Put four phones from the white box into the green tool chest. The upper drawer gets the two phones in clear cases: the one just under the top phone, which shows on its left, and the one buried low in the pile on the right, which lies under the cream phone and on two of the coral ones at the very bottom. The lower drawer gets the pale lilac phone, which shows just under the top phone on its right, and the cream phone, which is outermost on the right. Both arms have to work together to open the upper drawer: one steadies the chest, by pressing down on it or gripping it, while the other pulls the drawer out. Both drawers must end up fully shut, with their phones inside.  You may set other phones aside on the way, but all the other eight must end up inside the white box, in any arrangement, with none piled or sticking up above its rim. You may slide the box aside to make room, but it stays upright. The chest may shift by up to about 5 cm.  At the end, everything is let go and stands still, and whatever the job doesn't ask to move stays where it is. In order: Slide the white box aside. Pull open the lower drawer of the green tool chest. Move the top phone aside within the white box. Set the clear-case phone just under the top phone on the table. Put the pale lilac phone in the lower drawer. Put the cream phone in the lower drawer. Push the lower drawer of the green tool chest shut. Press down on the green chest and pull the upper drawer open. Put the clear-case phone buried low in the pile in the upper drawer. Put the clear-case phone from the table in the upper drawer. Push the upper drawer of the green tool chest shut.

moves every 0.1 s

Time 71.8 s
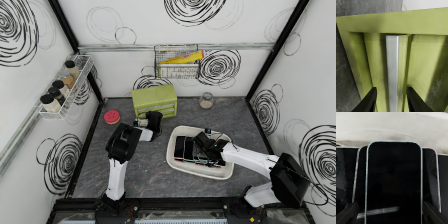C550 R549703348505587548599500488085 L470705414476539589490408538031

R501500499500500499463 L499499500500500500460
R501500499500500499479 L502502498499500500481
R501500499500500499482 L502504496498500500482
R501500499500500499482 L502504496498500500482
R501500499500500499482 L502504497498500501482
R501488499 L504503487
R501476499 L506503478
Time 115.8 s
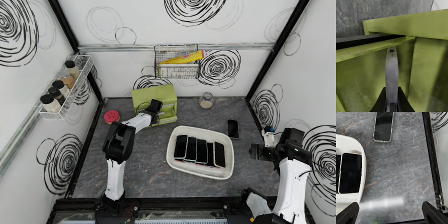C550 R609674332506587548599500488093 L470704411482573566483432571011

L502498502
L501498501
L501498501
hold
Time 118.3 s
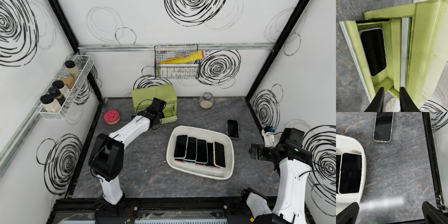C550 R609674332506587548599500488093 L478682396489569572488427568020

L526506469496520501500
L531507470497525500500
L536503474499528499500
L539500477500529497500
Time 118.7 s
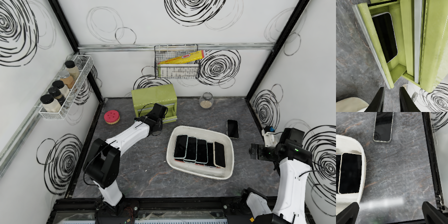C550 R609674332506587548599500488093 L486684387503571570504430571020

L540499478501529497500
L541500477501530497500
L541500476501530497500
L540499475502530497500
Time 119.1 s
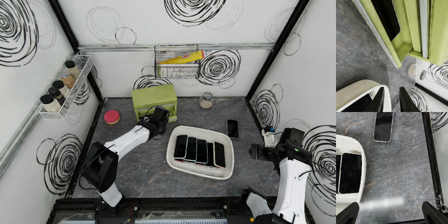C550 R609674332506587548599500488093 L496684381523571567521429567020

L540499474502530497500
L540498474502530497500
L540498474502530496500
L540498473502531496500
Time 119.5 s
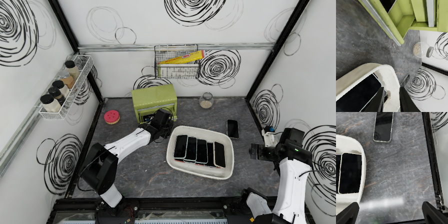C550 R609674332506587548599500488093 L506684375541569560537428559020

L540499472501531497500
L540499471501531497500
L540499471501531497500
L540500472501531496500
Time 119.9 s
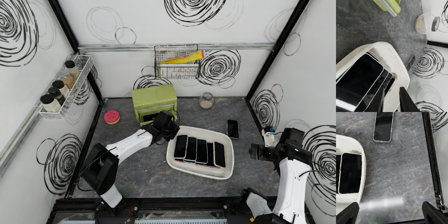C550 R609674332506587548599500488093 L516684368556568547550427546020

L541500474501531496500
L542501474501531496505
L542500473501531496500
L540500472501531497500
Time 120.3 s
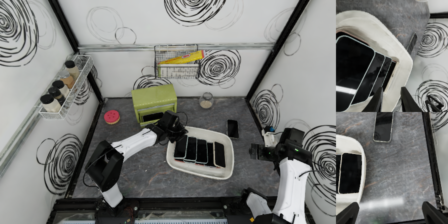C550 R609674332506587548599500488093 L527684362568566532559425530024

L539501471500531497500
L538504470499531498500
L538506468499531498500
L540511467498530499500
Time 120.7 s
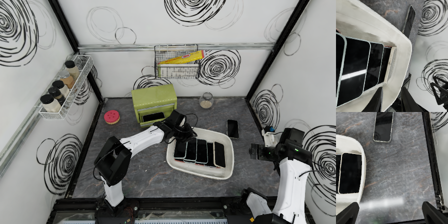C550 R609674332506587548599500488093 L538684356575564514563423511024

L541514466498529499500
L533514471498523499500
L531519475497519499500
L529520479497514499500
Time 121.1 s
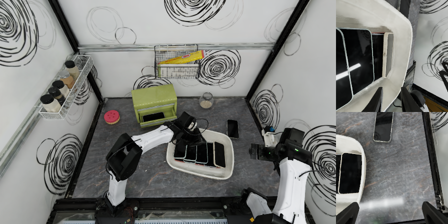C550 R609674332506587548599500488093 L549688350576564499564424497024

L531521482497512498500
L528519483497511498500
L521511488498508497500
L518507493499506497500
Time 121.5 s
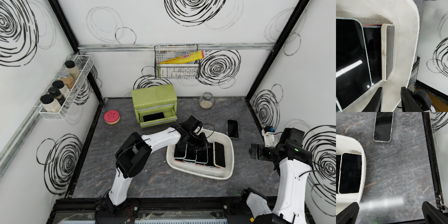C550 R609674332506587548599500488093 L555694346575565492565424494024

L517506494499504497500
L517508495499504497500
L516510494498504497500
L514510495498503498500
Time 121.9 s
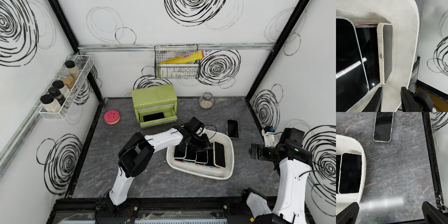C550 R609674332506587548599500488093 L558696345576565491564424492024

L514508496498502498500
L514507495498502498500
L514508495498502498500
L512508496498502498500
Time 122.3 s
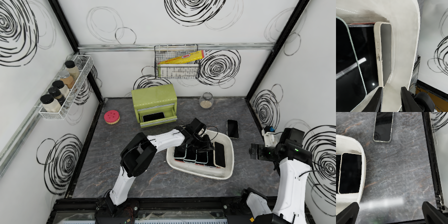C550 R609674332506587548599500488093 L560697345576564491564423491024

L509507497
L507504498
L507503498
L506503497
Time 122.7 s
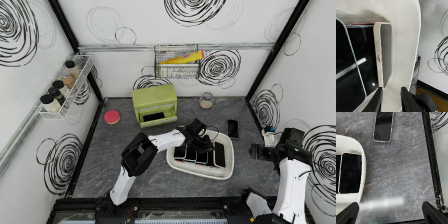C550 R609674332506587548599500488093 L561698345576564491563423491024

L506503497
L505504497
L504502496
L502500497
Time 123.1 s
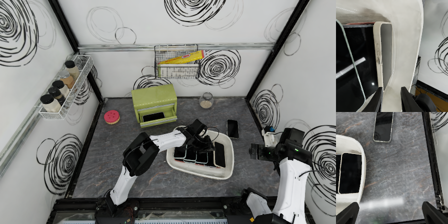C550 R609674332506587548599500488093 L562699344576564489563423492024

L501498498
L500498499
hold
hold
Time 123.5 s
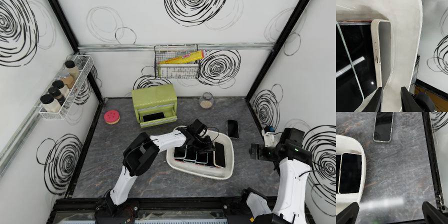C550 R609674332506587548599500488093 L562699344577563488562422492024

hold
L504508501500501500500
L508514501500503500500
L510519501500504500500
L507519500500504501500
L504516498501504501500
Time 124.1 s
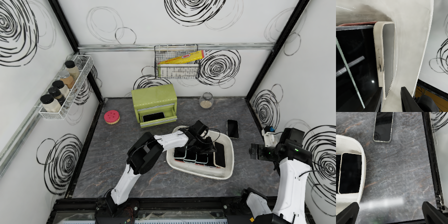C550 R609674332506587548599500488093 L565704345576563486563423492024

L503511499502503500500
L503510499
L502511499
L502513499
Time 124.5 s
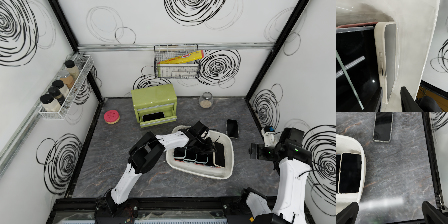C550 R609674332506587548599500488093 L566706345576563486562422491024

L501514498
L501514498
L499512498
L498510498
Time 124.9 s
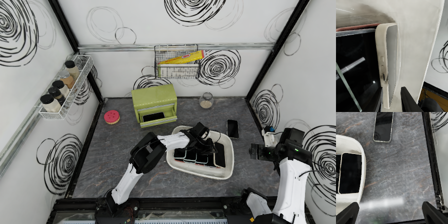C550 R609674332506587548599500488093 L567707345577562486561422490024

L497509498
L497509497
L497509497
L497509497
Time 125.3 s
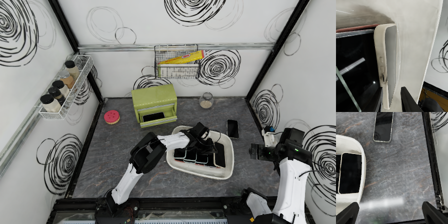C550 R609674332506587548599500488093 L567708345577562486561422489024

L497509497
L497507498
L498504498
hold
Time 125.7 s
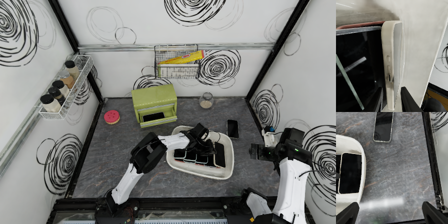C550 R609674332506587548599500488093 L566710344576563485562422489024

hold
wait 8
L504499500
L507499499
L510499499
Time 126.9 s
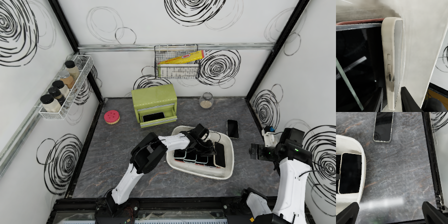C550 R609674332506587548599500488093 L567710343576563485562423488024

L512499500
L513499502
L513499503
L512497503
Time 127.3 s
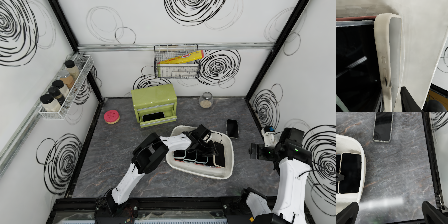C550 R609674332506587548599500488093 L569711343575564485563423488024

L510496503
L508495503
L507495502
L507495502
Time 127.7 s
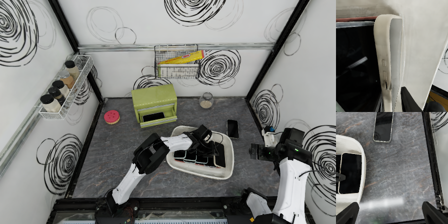C550 R609674332506587548599500488093 L569711343575564485563423489025

L507495503
L507495502
L505495502
L503496501
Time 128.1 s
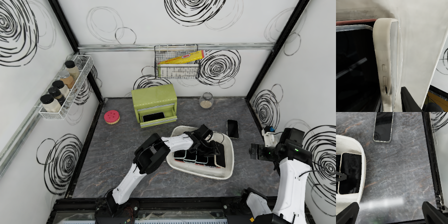C550 R609674332506587548599500488093 L571710343576564485563423489025

L501497501
hold
hold
L500499501500500499476
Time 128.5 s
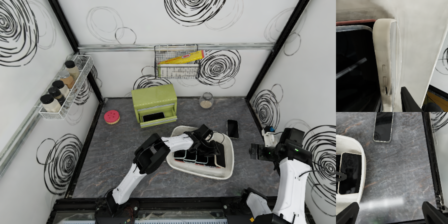C550 R609674332506587548599500488093 L571710343576564485563423489018

L500499501500500499476
L500499501500500499490
L499500501500500500490
L499500501500500500490
L495489501
L492477502
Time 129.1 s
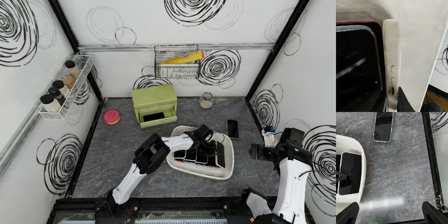C550 R609674332506587548599500488093 L571710343576563485563423489012

L486463500
L482450497
L480440498
L479432499502501496490
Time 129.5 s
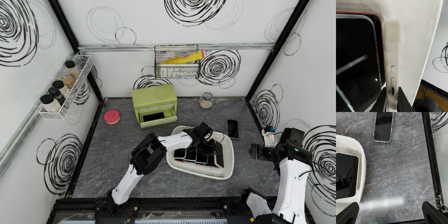C550 R609674332506587548599500488093 L568703342574565484565425491012

L477432498503501496490
L476434496502501496490
L481448495501502497490
L475453500501496497490
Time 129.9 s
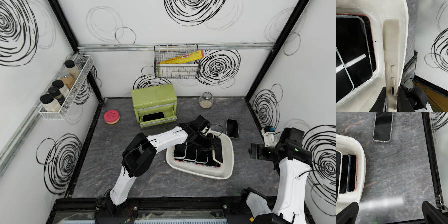C550 R609674332506587548599500488093 L563691342575565486564424491012

L469456505501491498490
L467458507501489498490
R488505503500500500469 L465464513501483498490
R475510506500500500469 L465474518501478498490
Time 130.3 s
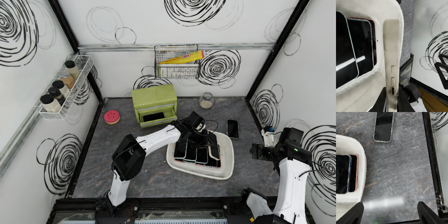C550 R607674332505587548599500489071 L554683343576565493565424498012

R465516508500500500460 L466484519501477499490
R464520507499504500460 L470485522502477498490
R469520508499507500461 L476481524504479497490
R470519510501509500467 L477478524505479496490
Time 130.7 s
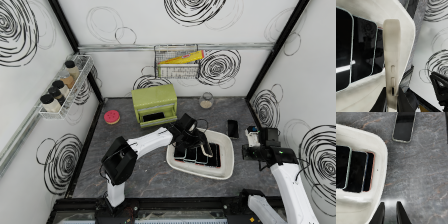C550 R592678334501588548600501497011 L545685347573568507567427514012

R471519511501510500480 L476477523505479495490
R472519511501510499500 L476478522505480496490
R472520512501510499500 L475479523505479496490
R472522513502510499500 L475479524505479496490
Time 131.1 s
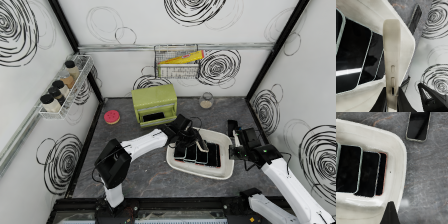C550 R579683337501588547600501496000 L539684352570569520564427525012

R472522513502510499500 L474480523505479496490
R472523514503509499500 L473480523505479497490
R472524515503508499500 L473480523505479497490
R473525514503508500500 L473480522505479497490
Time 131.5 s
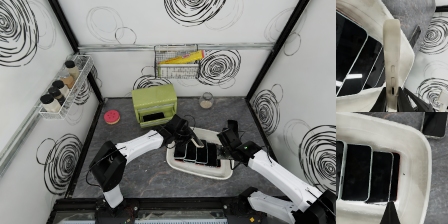C550 R568691340503589545600500494000 L532684356564569532559428536012

R473525515504507500500 L469481524505476497490
R472527514504506500500 L465481526505474497490
R483520511504505499500 L461482529505471497490
R494511507504505499500 L459481530506470498490
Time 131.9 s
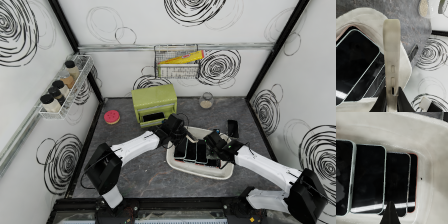C550 R559698343504589546600500491000 L524684362555570545551429549012

R503504504504505499500 L458482530506469498490
R505503501502503498500 L458482529506469498490
R505504499501502498500 L456483528505469499490
R505505499501501497500 L455484528505468499490
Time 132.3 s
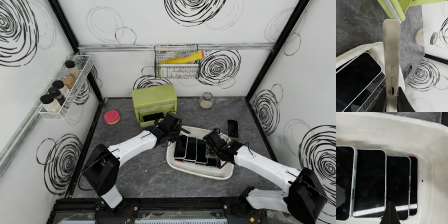C550 R559698345504588548599501489000 L515683369541570558537429560012

R504504499 L453485527505468500490
R503503499 L452485525504468500490
L452485525504468501490
L452485525504468501490
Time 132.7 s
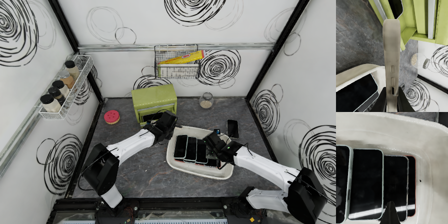C550 R560699344506587548599499488000 L504683375523570567520429567012

L453485528504468502490
L453490530503468502490
L456499532502470504490
L459504530502474505490
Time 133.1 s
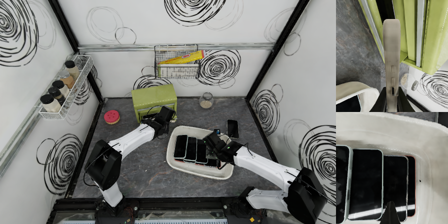C550 R560699344506587548599499488000 L494683384505570571502428570012

L465504527502479505490
L471500520502484505490
L476497518503487504490
L480496516503490504490
